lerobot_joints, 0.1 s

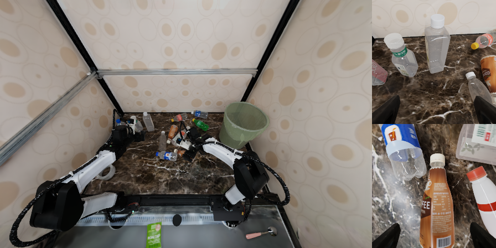R joints 34 94 63 -40 -11 -28, 279 -77 89, 16 35 -92, 90 -43 -1, 91. L joints -5 75 43 1 0 0, 396 264 178, 86 -9 -51, -11 -99 0, 94. Camera -59 -59 799, 64 -1 -77, -1 -100 1
{"right_j1.pos": 34.0, "right_j2.pos": 93.6, "right_j3.pos": 63.3, "right_j4.pos": -40.1, "right_j5.pos": -11.1, "right_j6.pos": -28.3, "right_grip.pos": 96, "left_j1.pos": -5.2, "left_j2.pos": 74.8, "left_j3.pos": 42.8, "left_j4.pos": 1.3, "left_j5.pos": 0.0, "left_j6.pos": 0.4, "left_grip.pos": 99}

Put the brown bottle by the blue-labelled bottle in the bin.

{"right_j1.pos": 34.3, "right_j2.pos": 96.5, "right_j3.pos": 59.6, "right_j4.pos": -32.4, "right_j5.pos": -9.9, "right_j6.pos": -27.5, "right_grip.pos": 95, "left_j1.pos": -5.2, "left_j2.pos": 74.8, "left_j3.pos": 42.8, "left_j4.pos": 1.3, "left_j5.pos": 0.0, "left_j6.pos": 0.4, "left_grip.pos": 100}
